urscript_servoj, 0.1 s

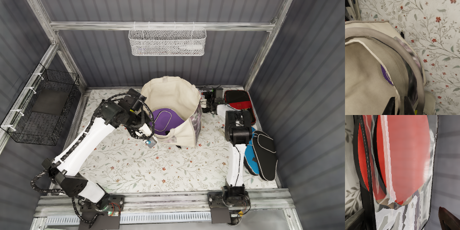R joints 0 131 88 2 -15 -90, 594 -253 45, 73 27 -63, 65 1 76, 88. L joints -39 88 103 -78 11 107, 243 66 287, 21 -42 -88, -47 75 -47, 9. Camera -161 -16 970, 57 -3 -82, -3 -100 1
servoj([0.0056, 2.2788, 1.5417, 0.0316, -0.2635, -1.5770]) # right
rq_move(17) # right
servoj([-0.6847, 1.5387, 1.7968, -1.3670, 0.1890, 1.8650]) # left
rq_move(230) # left

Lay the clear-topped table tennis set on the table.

servoj([0.0045, 2.1923, 1.5269, -0.1331, -0.2784, -1.5750]) # right
rq_move(2) # right
rq_move(255) # left
